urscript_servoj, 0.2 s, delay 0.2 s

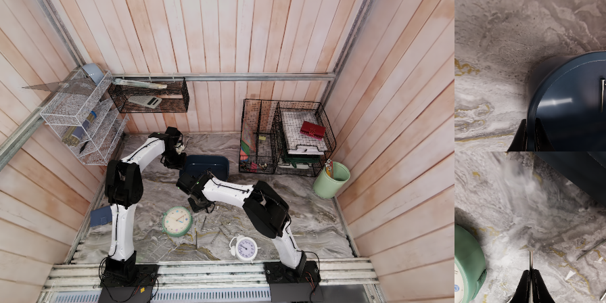R joints 56 118 88 -48 8 26, 262 46 47, 22 9 -97, 48 -88 2, 2. L joints -14 131 110 -61 9 -12, 458 161 55, 11 -19 -98, -7 -98 19, 5. Camera -119 -63 882, 63 -1 -77, -2 -100 -1
servoj([0.9790, 2.0609, 1.5405, -0.8370, 0.1410, 0.4559]) # right
rq_move(249) # right
servoj([-0.2472, 2.2782, 1.9280, -1.0591, 0.1651, -0.2080]) # left
rq_move(239) # left

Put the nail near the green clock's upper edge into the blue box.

servoj([0.9653, 2.0305, 1.6771, -0.9891, 0.1317, 0.4433]) # right
rq_move(255) # right
servoj([-0.2517, 2.2868, 1.9292, -1.0545, 0.1462, -0.2234]) # left
rq_move(255) # left
